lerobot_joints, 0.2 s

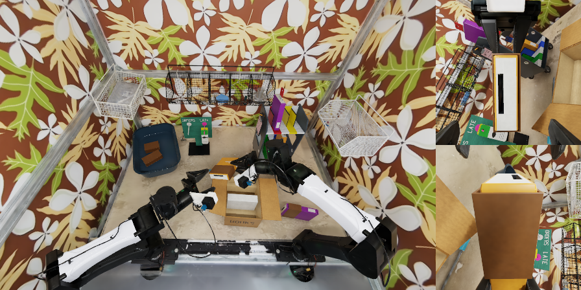R joints 33 70 60 -20 -32 -90, 262 -24 273, 31 84 -44, 43 28 86, 25. L joints -54 34 28 2 -7 58, 190 77 278, 67 -73 -10, -44 -29 -85, 81. Camera -130 44 880, 63 0 -77, 1 -100 1
{"right_j1.pos": 33.3, "right_j2.pos": 70.3, "right_j3.pos": 60.2, "right_j4.pos": -19.7, "right_j5.pos": -32.1, "right_j6.pos": -89.6, "right_grip.pos": 27, "left_j1.pos": -53.8, "left_j2.pos": 34.0, "left_j3.pos": 28.2, "left_j4.pos": 1.6, "left_j5.pos": -6.8, "left_j6.pos": 58.1, "left_grip.pos": 87}

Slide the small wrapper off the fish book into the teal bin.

{"right_j1.pos": 33.2, "right_j2.pos": 70.4, "right_j3.pos": 60.2, "right_j4.pos": -20.0, "right_j5.pos": -31.8, "right_j6.pos": -89.6, "right_grip.pos": 0, "left_j1.pos": -54.0, "left_j2.pos": 36.6, "left_j3.pos": 28.8, "left_j4.pos": 4.3, "left_j5.pos": -7.4, "left_j6.pos": 58.1, "left_grip.pos": 87}
